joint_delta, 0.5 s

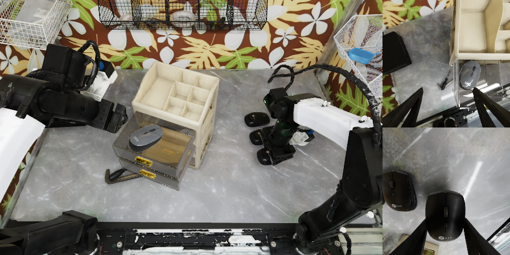R joints 12 90 59 -58 0 89, 260 -245 66, 2 0 -100, -98 -21 -2, 59. L joints -16 64 80 -71 3 5, 251 225 280, 53 -20 -82, -38 -93 -1, 91. Camera -149 17 761, 60 0 -80, 0 -100 0

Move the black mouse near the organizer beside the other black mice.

R494556475571495522459 L500500500500500500501
